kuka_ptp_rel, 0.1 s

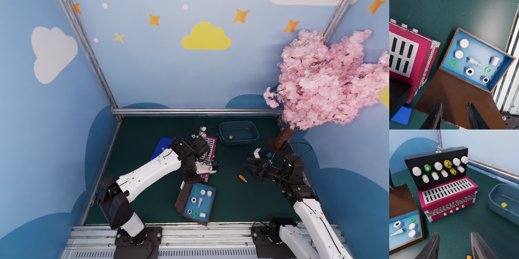R joints 1 43 32 -17 -43 -20, 250 -185 222, 64 69 -34, 73 -68 -2, 40. L joints -48 91 84 -74 6 33, 198 57 179, 4 -18 -98, -99 -15 -1, 34. Camera -131 65 903, 65 -1 -76, -1 -100 1

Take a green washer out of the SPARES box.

R: GRIP(40.5)
L: PTP_REL {A1 -0.98, A2 1.56, A3 -1.17, A4 1.74, A5 -1.27, A6 2.76}
L: GRIP(33.9)
